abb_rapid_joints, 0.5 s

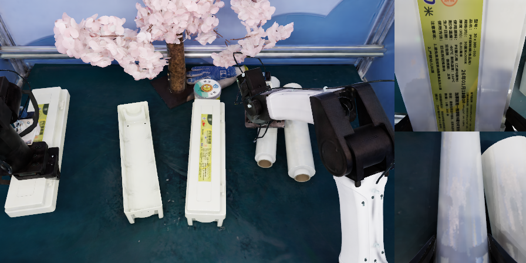R joints 20 124 82 -18 29 19, 493 -217 30, 56 -33 -76, -20 -94 26, 54. L joints 10 77 62 -68 0 2, 236 340 138, 11 2 -99, 12 -99 0, 86. Camera -127 -5 739, 63 -1 -78, -1 -100 0
T_ROB_R: MoveAbsJ [20.3,124.0,82.1,-17.9,29.5,18.6], vmax, fine, tool0;
T_ROB_R: g_MoveTo 54.1;
T_ROB_L: MoveAbsJ [9.8,76.9,62.2,-67.8,0.4,2.0], vmax, fine, tool0;
T_ROB_L: g_MoveTo 86.3;

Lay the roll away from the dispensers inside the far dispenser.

T_ROB_R: MoveAbsJ [27.0,101.1,73.6,-37.2,31.0,25.8], vmax, fine, tool0;
T_ROB_R: g_MoveTo 13.2;
T_ROB_L: g_MoveTo 44.8;
